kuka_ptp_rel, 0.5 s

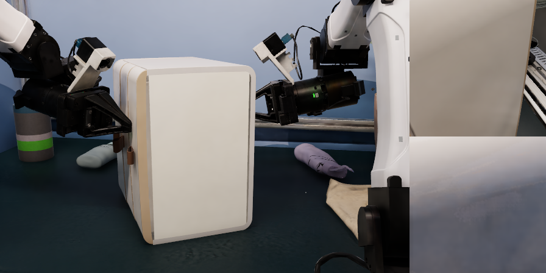R joints 7 111 79 -61 -78 -91, 324 -99 183, -14 97 -20, 99 13 -5, 0. L joints -19 89 49 -37 79 78, 195 63 176, -28 -94 -20, -96 29 -3, 0. Camera -396 -180 314, 95 19 -24, 20 -98 0

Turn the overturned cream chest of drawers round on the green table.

R: PTP_REL {A1 1.59, A2 7.14, A3 9.92, A4 -8.65, A5 0.11, A6 -5.21}
L: PTP_REL {A1 -4.13, A2 -6.58, A3 -17.05, A4 52.87, A5 -12.42, A6 -39.20}
